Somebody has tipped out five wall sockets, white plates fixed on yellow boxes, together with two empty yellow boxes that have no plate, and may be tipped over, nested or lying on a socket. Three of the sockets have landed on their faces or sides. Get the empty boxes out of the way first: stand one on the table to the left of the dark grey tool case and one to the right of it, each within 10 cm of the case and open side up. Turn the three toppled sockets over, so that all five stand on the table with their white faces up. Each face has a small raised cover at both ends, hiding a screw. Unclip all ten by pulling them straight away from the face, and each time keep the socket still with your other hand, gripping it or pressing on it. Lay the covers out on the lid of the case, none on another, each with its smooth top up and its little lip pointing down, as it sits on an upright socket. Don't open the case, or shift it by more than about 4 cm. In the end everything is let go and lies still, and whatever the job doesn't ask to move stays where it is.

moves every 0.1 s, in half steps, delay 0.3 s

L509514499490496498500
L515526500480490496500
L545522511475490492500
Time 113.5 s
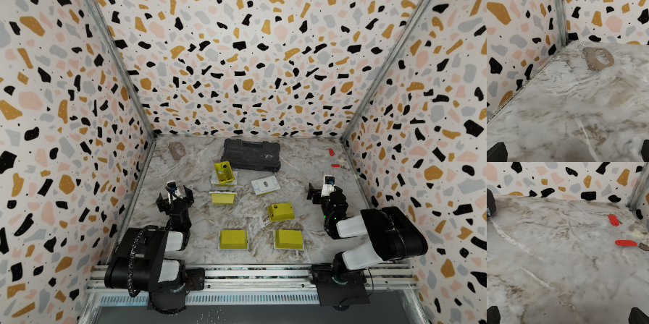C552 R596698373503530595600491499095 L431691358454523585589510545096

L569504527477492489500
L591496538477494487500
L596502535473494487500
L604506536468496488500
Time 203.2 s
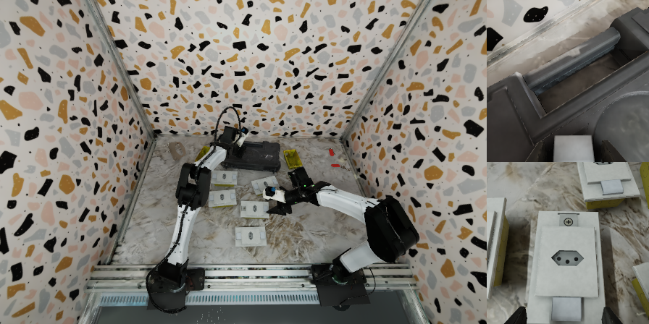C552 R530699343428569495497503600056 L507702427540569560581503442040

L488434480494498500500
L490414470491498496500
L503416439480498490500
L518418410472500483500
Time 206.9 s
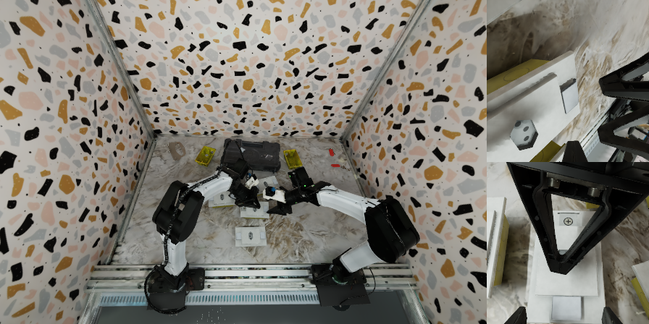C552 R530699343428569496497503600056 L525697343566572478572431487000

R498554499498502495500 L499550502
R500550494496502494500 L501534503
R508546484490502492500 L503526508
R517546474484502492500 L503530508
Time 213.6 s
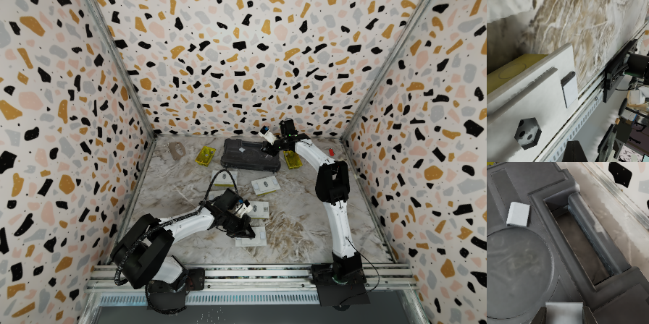C552 R531699425439571535553503585026 L518698312574564477564423491000

R496492511504502506515 L504498506
R496492509504502506515 L502500505
R496492509505500504510
R496492509505500504500
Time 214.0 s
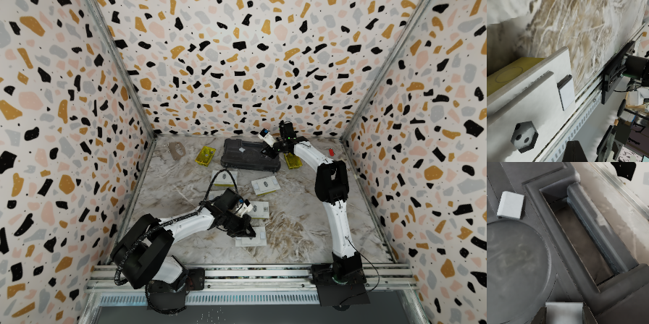C552 R531702425439571535553503585028 L519697313574563478563423491000

R496492509505500504500
R496492509505500504500
R496492509505500504500
R497494507
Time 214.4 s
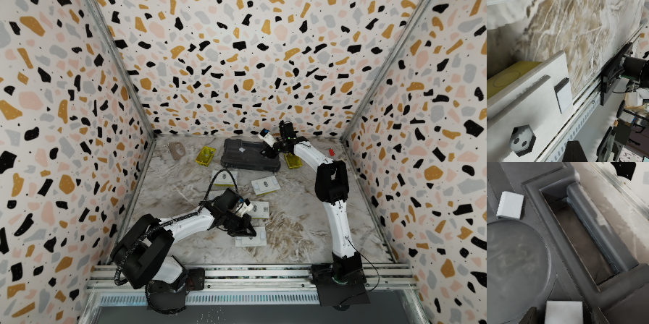C552 R531702425439571535553503585040 L519697313575562478562422491000

R504478500499500502500
R513462490496502500500
R510438485497498501500
R507410481503496503500
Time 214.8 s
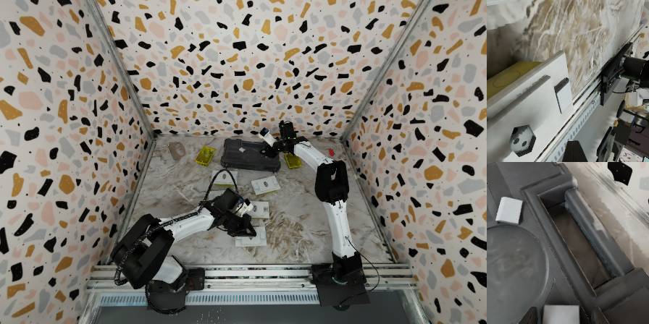C552 R531701426439570537553502585040 L519697313575562478562422491000

R494404466510490506500
R484406447518484509500
R482422405519476507516
R479438382519470505516
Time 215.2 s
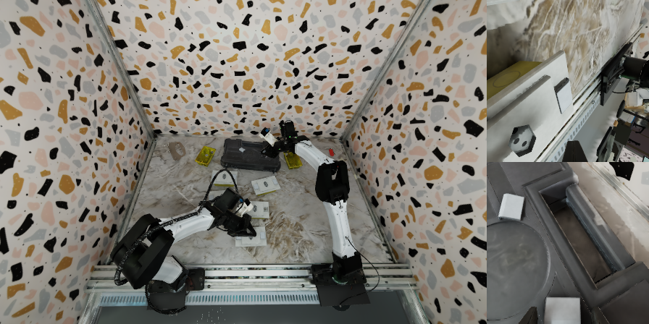C552 R532700425438571535553505584040 L519697313575562478562422491000

R477452360517466505509
R469456348517464505500
R470460340517464505500
R474464342516464504500
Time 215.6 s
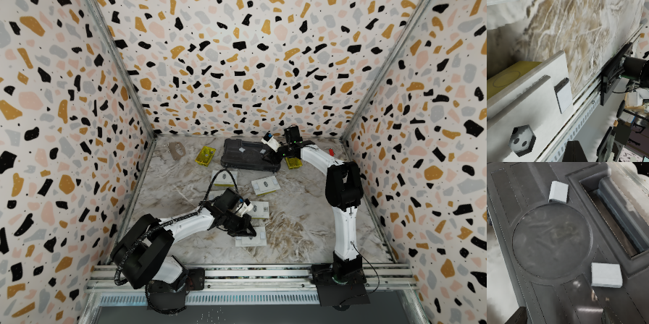C552 R533697410435570529547506588055 L519697313575562478562422491000

R478468343515466506500
R480474344513466505500
R481480340511466504500
R479484339509468504500
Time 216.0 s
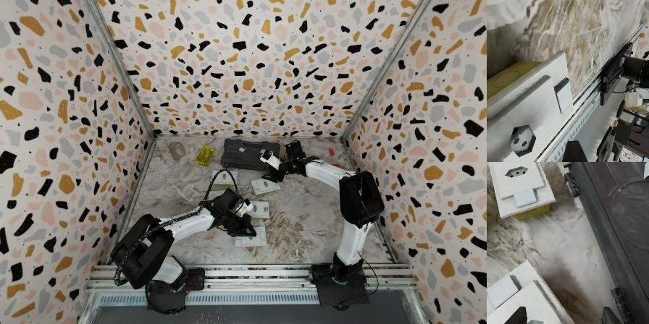C552 R530697383431570519532506594055 L519697313575562478562422491000

R483488341509470504500
R487492342508470501500
R490496350506474500500
R490498354507476498500
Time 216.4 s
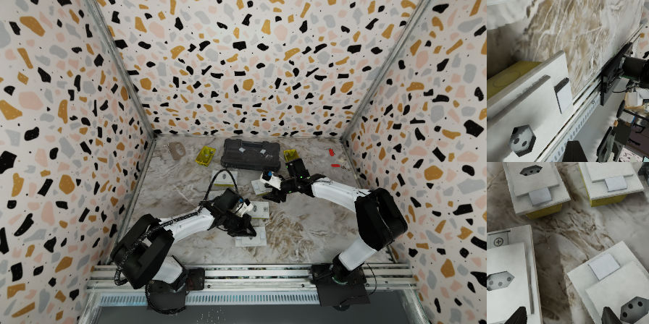C552 R528698356428569509517505598055 L519697313575562478562422491000

R495500371507480498500
R496502389505484498500
R499500420503488499500
R500502440501490498500
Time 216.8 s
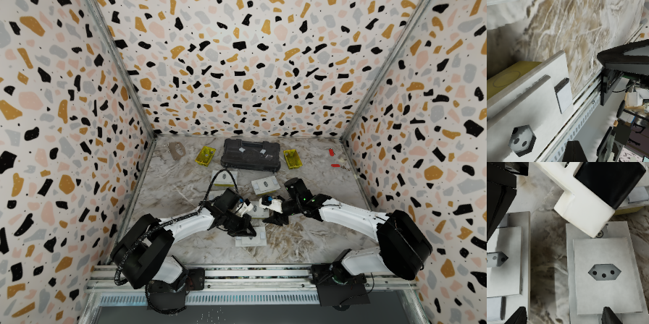C552 R526699330428569498500504600055 L519697313575562478562422491000

R502500467
R504500484
R504498495
R505498498
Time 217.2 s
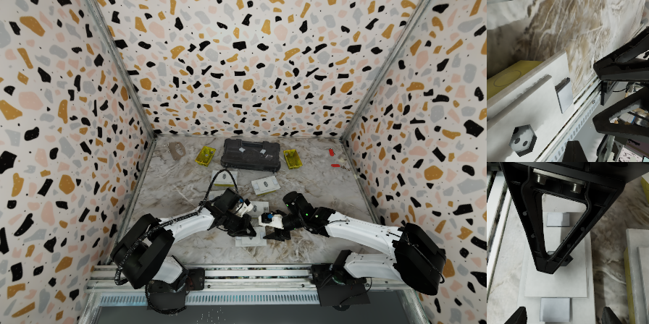C552 R525699316428569491491504600055 L519697313575562478562422491000

R505498498
R506498496
R504498495
R504502495
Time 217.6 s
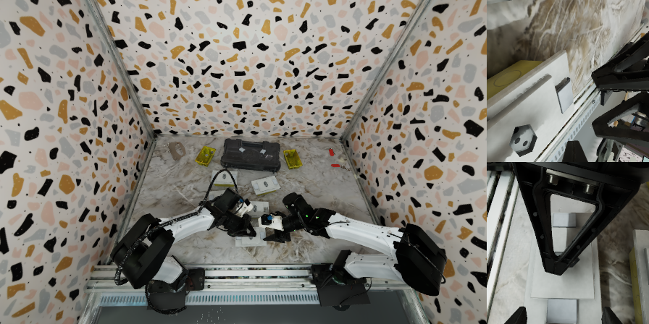C552 R525699315428569491491504600055 L519697313575562478562422491000

R503504497
R503506497
R503504497
R503504497
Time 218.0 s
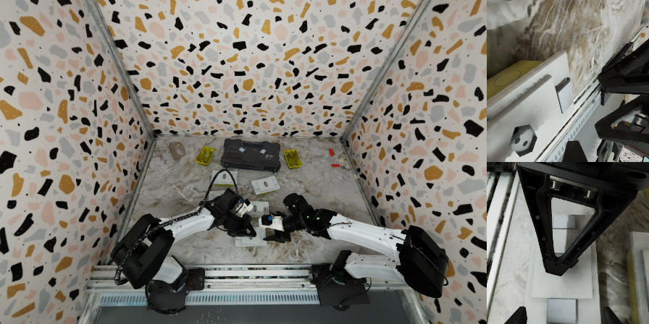C552 R525698315428569492491502600055 L519697313575562478562422491000

hold
hold
hold
hold
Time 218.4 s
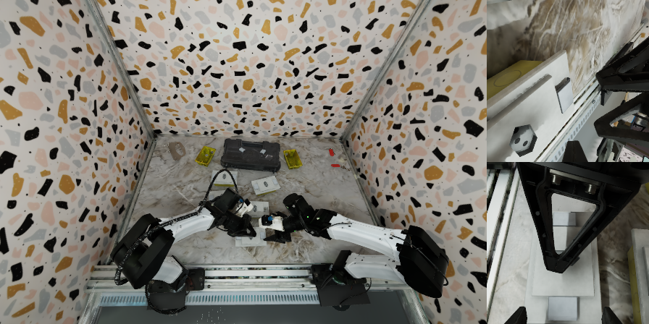C552 R525699315428569492491502600055 L519697313575562478562422491000

hold
R492512503 L503516503501500498500
R484524507503500503500 L506534507503500497500
R485536505 L505542504503500499500
R485536505503500503500 L505536504503500497500
R486526508502500505500 L507516509507500494500
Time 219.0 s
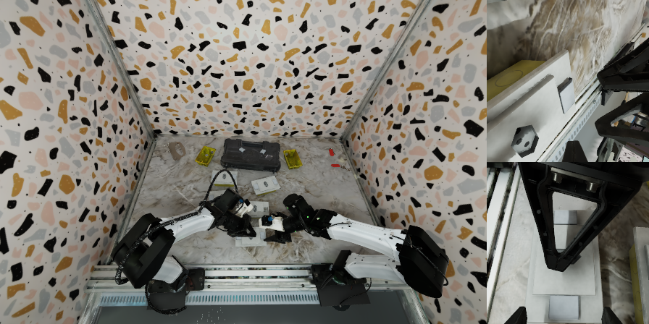C552 R525700315429570492491503600055 L519699313575563478563423492000

R487520510502500505500 L505512509506500496500
R495518507501500503500 L502518507
R504522500499502497500 L498522506
R507522498 L472546494498494521500
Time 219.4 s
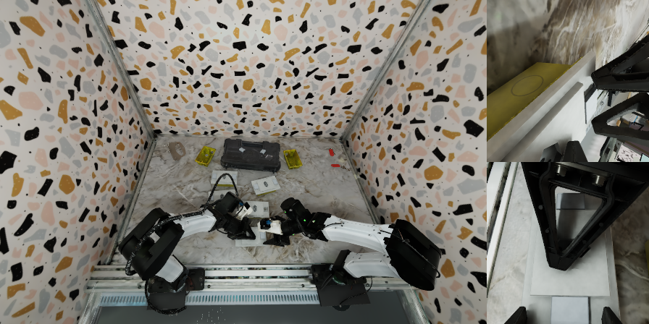C552 R525706314430571490491505599055 L519703313575562476562422492000

R508522497496502494500 L445568481493490540500
R510520497497502492500 L420590469486488557500
R510522497497502492500 L398610460482484573500
R510522497497502492500 L374632449476480587500
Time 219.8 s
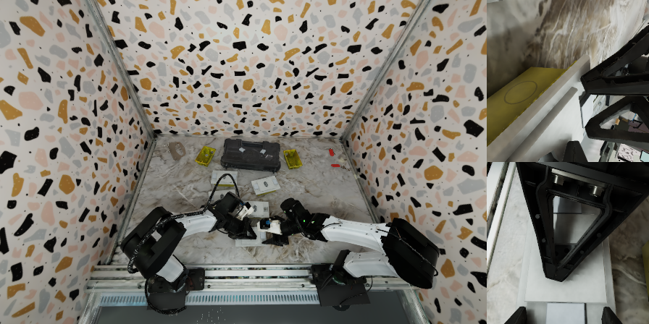C552 R524707314428569491491503600055 L520703313577560476559420490000

R510520497497502492500 L352654438471476602500
R510520497497502492465 L354652439471476600500
R510520497497502492465 L355648441472478599500
R510520497497502492480 L357646442473478597500
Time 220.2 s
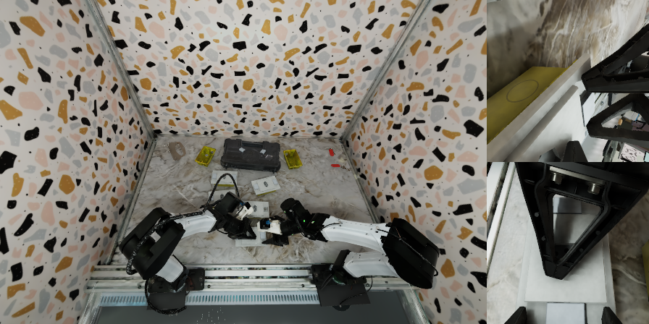C552 R524707314428569491491503600055 L520704313576561477560421489000

R512520496497502492495 L357644442472478594500
R510520495497502492495 L358642440472478594500
R512520496497502492495 L358644440472478594500
R501500498498498499505 L358642440472478594500
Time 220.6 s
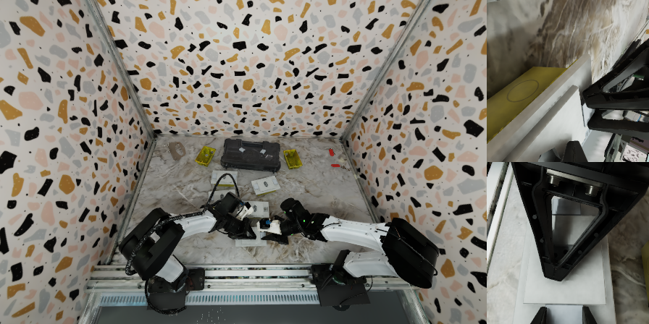C552 R524706314428569491491503600026 L520704313576561477560421488000

R489480500502496507500 L358644440472478594500
R476456506505494515500 L358644440472478594500
R464430510508490524500 L359642438472478594500
R464426514512492524500 L359642438472478594500
R464422520514494525500 L358644440472478594500
R463422518514494525500 L358644440471478596500
R463422518516494526500 L358644440471478596500
R463422518516494526500 L358644440472478594500
R465422518516494526500 L358642440472478594500
R464422520516494526500 L358642440472478594500
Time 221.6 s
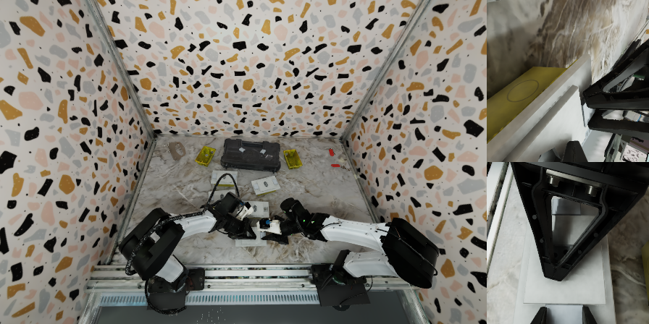C552 R524706314428569491491503600026 L520704313576561477560421488000

R463422518516494526500 L358644440472478594500
R465426518516494526500 L358644440472478594500
R468440515513494522500 L358642440472478594500
R490492503502496507500 L359644438472478594500
R509530493494500493500 L359644438472478594500
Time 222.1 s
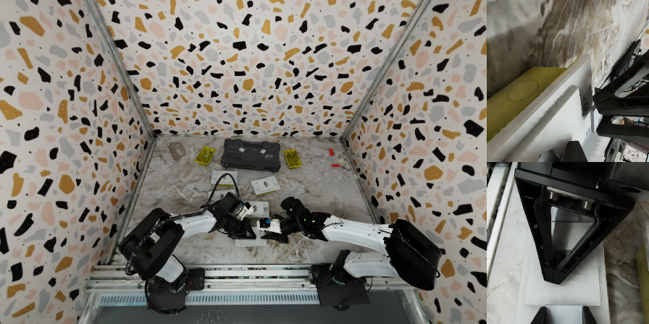C552 R522701316425566493490500600026 L520704313576562477561421488000

R511536494493500491500 L358642440472478594500
R511532494493502491500 L358642440472478594500
R510526495495502491500 L358644440472478594500
R508516497 L358644440472478594500
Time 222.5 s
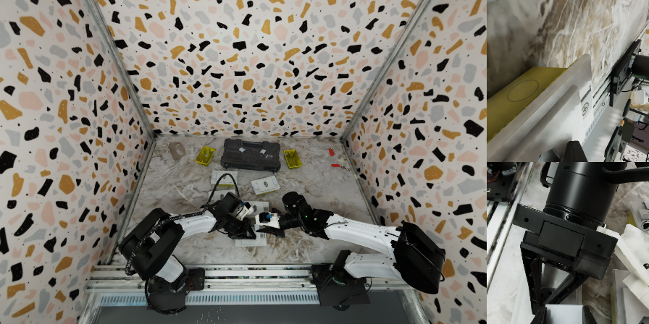C552 R518693317419558494488493599026 L520704313576562477561421488000

R507510498 L358644440472478594500
R506508500 L358644440472478594500
R504506500 L359644438472478594500
R502504501 L359642438472478594500
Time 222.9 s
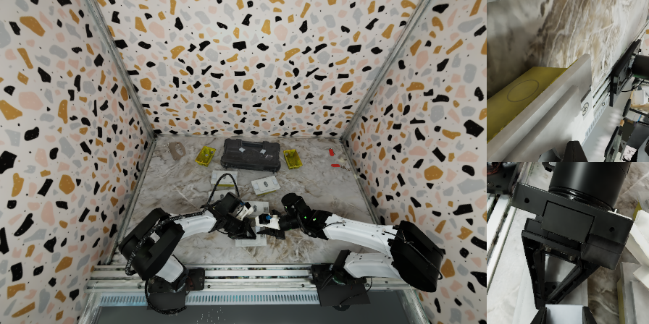C552 R519696317420560493488495599026 L520704313576562477561421488000

R502504501 L358642440472478594500
R504504501 L358644440472478594500
L358644440472478594500
L358644440472478594500
L358642440472478594500
